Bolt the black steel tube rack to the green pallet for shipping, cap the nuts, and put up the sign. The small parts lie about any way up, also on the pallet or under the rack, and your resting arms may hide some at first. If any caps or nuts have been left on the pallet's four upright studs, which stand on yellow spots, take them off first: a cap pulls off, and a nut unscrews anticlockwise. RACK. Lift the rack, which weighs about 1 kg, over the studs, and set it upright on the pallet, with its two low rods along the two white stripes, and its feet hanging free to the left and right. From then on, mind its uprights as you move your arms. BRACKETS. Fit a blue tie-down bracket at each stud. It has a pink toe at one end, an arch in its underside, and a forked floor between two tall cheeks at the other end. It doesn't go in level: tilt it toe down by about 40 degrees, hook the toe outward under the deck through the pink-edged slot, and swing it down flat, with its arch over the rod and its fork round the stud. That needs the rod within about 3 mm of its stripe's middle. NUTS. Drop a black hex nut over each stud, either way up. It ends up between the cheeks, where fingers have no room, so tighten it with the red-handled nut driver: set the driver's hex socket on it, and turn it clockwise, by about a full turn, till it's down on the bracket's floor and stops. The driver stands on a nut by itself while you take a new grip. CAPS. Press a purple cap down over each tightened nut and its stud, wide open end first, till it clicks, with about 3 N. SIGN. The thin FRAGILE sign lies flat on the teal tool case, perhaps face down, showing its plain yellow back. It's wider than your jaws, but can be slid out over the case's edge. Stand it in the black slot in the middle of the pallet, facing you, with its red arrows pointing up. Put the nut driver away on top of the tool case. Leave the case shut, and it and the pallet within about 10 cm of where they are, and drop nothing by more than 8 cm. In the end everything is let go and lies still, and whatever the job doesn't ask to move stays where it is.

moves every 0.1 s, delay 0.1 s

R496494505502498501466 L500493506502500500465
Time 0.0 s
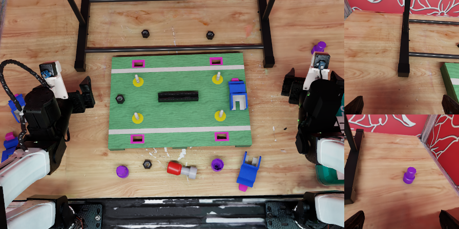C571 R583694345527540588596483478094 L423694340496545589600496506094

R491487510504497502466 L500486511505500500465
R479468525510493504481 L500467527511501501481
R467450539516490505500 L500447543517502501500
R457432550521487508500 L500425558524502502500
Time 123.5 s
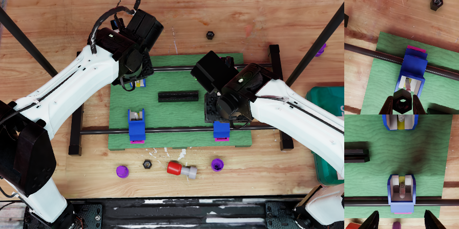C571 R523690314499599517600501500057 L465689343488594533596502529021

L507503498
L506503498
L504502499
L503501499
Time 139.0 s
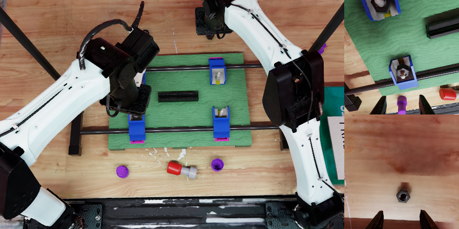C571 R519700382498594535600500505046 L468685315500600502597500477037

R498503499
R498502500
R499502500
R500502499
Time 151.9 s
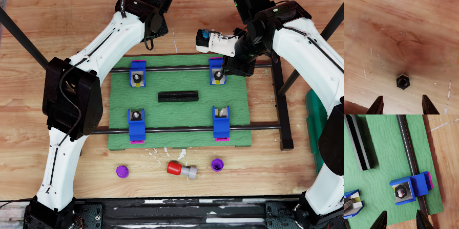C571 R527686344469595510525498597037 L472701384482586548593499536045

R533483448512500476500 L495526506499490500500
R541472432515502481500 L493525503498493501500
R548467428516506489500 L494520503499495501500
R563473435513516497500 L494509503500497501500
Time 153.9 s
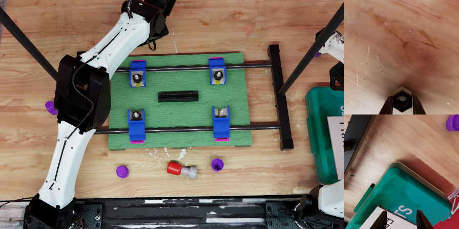C571 R594683331499600503580499560037 L470708385476587544590502544021

R498499494497497499500 L535455454496506503490
R497499495498498499500 L551460434495510503490
R497499496 L562458424496512503490
R498499497 L560459420497513502490
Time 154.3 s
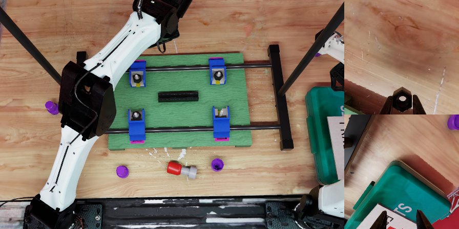C571 R594683331500600502579499561037 L484698372478588543593506536021

R498499497 L554462422499512501490
R500499498 L547467421499511501490
L545470422500511500490
L545471422502511498490
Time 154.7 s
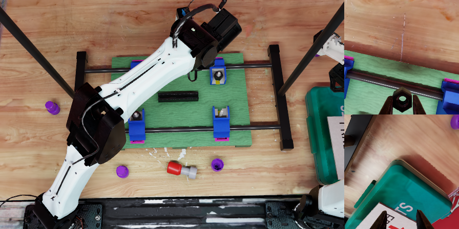C571 R594683330500600501578499562037 L503690351484588545597506522021

L545472421503512497490
L542477426503512496490
L538481434504511494490
L522494455503507495490
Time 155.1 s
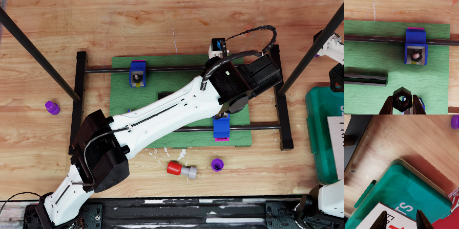C571 R594683330500600501578499562037 L522685324495587549600503505021

L511503474502503496490
L502505491502500497490
L499504497502499497490
L500501497
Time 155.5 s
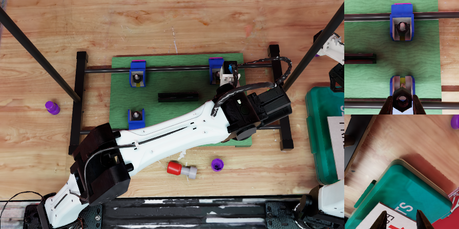C571 R594683330501600501578499562037 L524690318496587549600503503021

L500500497502501498490
L500493497502501498490
L500490497
L500488496
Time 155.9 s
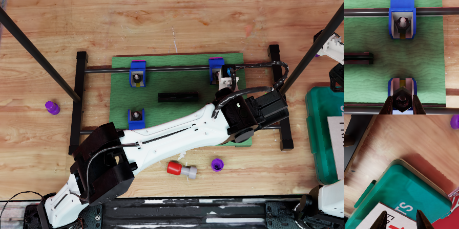C571 R594683330501600501578499562037 L524693318496587550600502503021

L499488496
L499489496
L499489496
L498489496
L499491497
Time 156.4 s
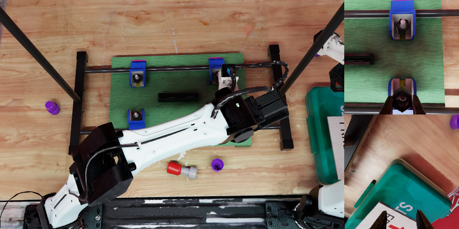C571 R594682330501600501578499562037 L524691318498586551600501503021

L499496498
hold
L500503498
L500503499
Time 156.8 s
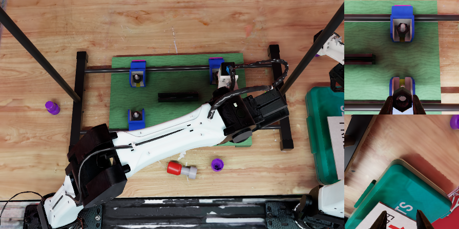C571 R594682330501600501578499562037 L524689318499586551600500503021

L500502500
L500502500
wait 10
L500504499
L501506498
L501510497
L501513496
L501512497
L501508498
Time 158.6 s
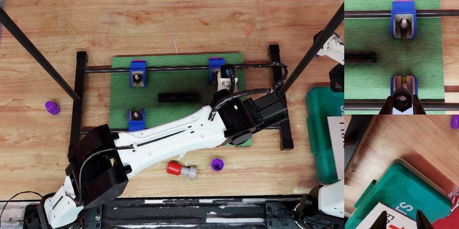C571 R594683330501600501578499562037 L523692316497586551600502502021

L502504500
L502504500
L501504500
L501504500
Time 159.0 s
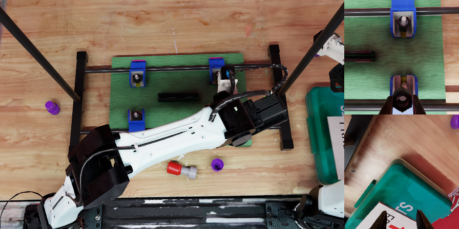C571 R594683330501600501578499562037 L524692317498586551600501502021

L501504500
L501502500
hold
hold
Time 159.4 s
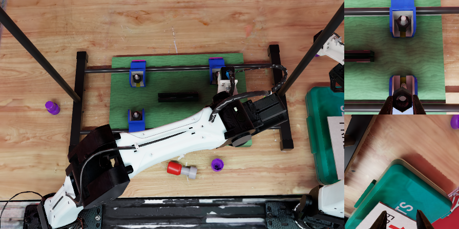C571 R594683330501600501578499562037 L524692317498586551600501503021

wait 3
L500503500
L500506500
L500508500
L500510500
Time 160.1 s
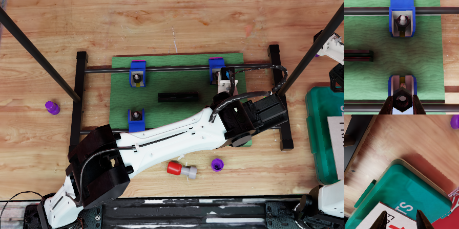C571 R594683330501600501578499562037 L524693316498586551600500503021

L500510500
L500510500
L500508500
L500506500
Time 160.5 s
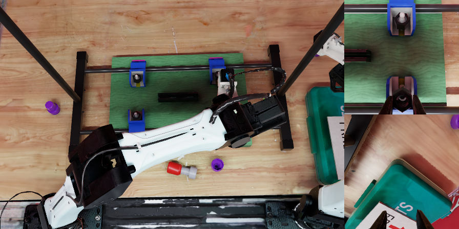C571 R594683330501600501578499562037 L524695317499586551600500503021

L500504500
L499503500
L499503499
L499503499
L499503499
L499502500
hold
